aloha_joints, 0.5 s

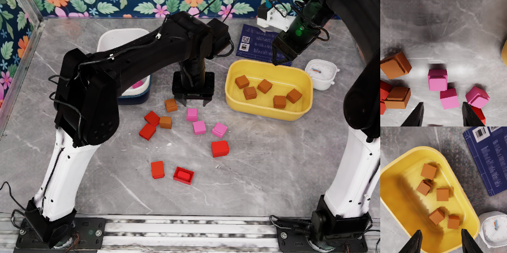R joints 7 116 113 -76 -9 -39, 421 -236 160, 14 17 -97, 72 -69 -1, 49. L joints -42 132 120 -76 2 -40, 331 -8 75, -1 -4 -100, -5 -100 4, 49. Camera -90 -6 701, 48 1 -88, 1 -100 -1
[-0.732, 2.300, 2.088, -1.324, 0.037, -0.699, 0.52, 0.120, 2.018, 1.967, -1.333, -0.160, -0.683, 0.51]

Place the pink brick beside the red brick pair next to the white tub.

[-0.735, 2.316, 2.091, -1.335, 0.004, -0.718, 0.53, 0.120, 2.018, 1.967, -1.333, -0.160, -0.683, 0.53]
